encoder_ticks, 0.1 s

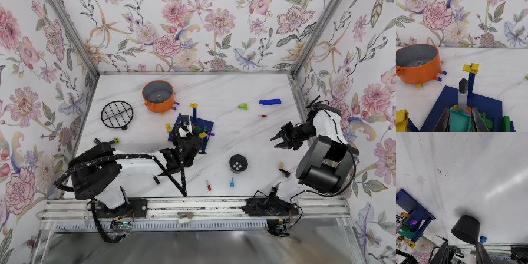R joints -27 89 63 -74 -31 24, 239 -327 120, 10 53 -85, -78 -49 -39, 29. L joints -63 90 41 24 -58 -23, 300 40 166, 97 -2 -23, -2 -100 1, 22. Camera -159 4 903, 50 -1 -87, -1 -100 0
1741,3055,2768,1201,1697,2317,29,1335,3077,2517,2318,1384,1789,22

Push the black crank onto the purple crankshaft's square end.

1672,2966,2701,1220,1772,2564,30,1335,3077,2517,2318,1384,1789,21
